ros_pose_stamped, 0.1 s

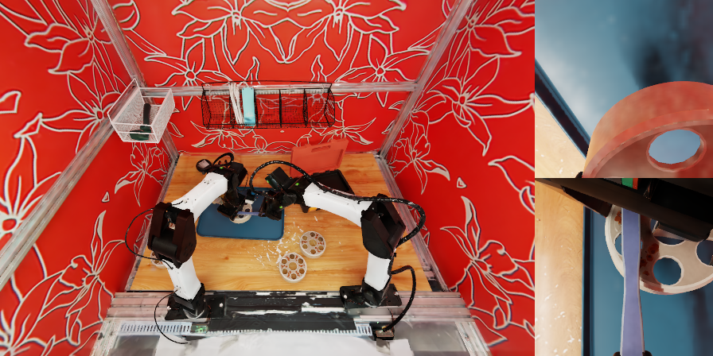R 286 61 131, 9 59 -80, 99 -16 -1, 12. L 305 170 100, 0 -1 -100, 85 -53 0, 41. Camera -143 45 865, 64 -2 -77, -5 -100 -2
right_pose: {position: {x: 0.2857, y: 0.0609, z: 0.1313}, orientation: {x: -0.722, y: -0.615, z: -0.239, w: 0.208}}
right_gripper: {position: 0.0122}
left_pose: {position: {x: 0.3049, y: 0.1698, z: 0.1000}, orientation: {x: 0.874, y: 0.486, z: -0.002, w: 0.002}}
left_gripper: {position: 0.0409}

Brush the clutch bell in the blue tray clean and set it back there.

right_pose: {position: {x: 0.2848, y: 0.0564, z: 0.1220}, orientation: {x: -0.728, y: -0.618, z: -0.222, w: 0.197}}
right_gripper: {position: 0.0000}
left_pose: {position: {x: 0.3047, y: 0.1698, z: 0.0990}, orientation: {x: 0.867, y: 0.499, z: -0.002, w: 0.002}}
left_gripper: {position: 0.0199}
